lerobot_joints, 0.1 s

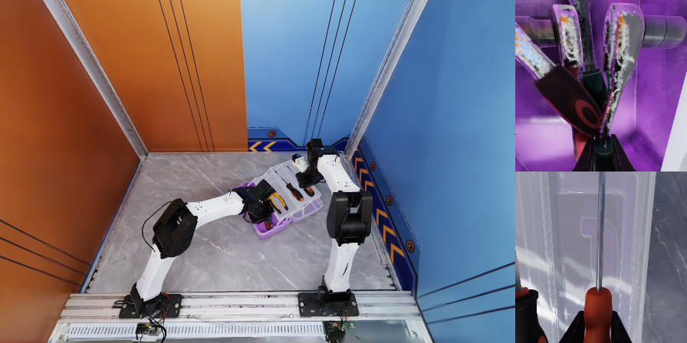R joints 3 114 100 -63 -7 -24, 434 -267 128, 23 13 -97, 46 -89 -1, 24. L joints -50 128 99 -37 7 -72, 323 -110 46, 18 -39 -90, 31 -85 43, 15. Camera -131 -65 883, 65 0 -76, -1 -100 0
{"right_j1.pos": 2.6, "right_j2.pos": 114.4, "right_j3.pos": 100.3, "right_j4.pos": -63.1, "right_j5.pos": -7.0, "right_j6.pos": -24.1, "right_grip.pos": 26, "left_j1.pos": -50.1, "left_j2.pos": 127.6, "left_j3.pos": 99.3, "left_j4.pos": -36.7, "left_j5.pos": 7.1, "left_j6.pos": -72.2, "left_grip.pos": 16}

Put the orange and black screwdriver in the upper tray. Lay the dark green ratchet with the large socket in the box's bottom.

{"right_j1.pos": 2.6, "right_j2.pos": 114.1, "right_j3.pos": 100.7, "right_j4.pos": -63.2, "right_j5.pos": -6.9, "right_j6.pos": -24.1, "right_grip.pos": 42, "left_j1.pos": -50.1, "left_j2.pos": 127.6, "left_j3.pos": 99.3, "left_j4.pos": -36.7, "left_j5.pos": 7.1, "left_j6.pos": -72.2, "left_grip.pos": 27}
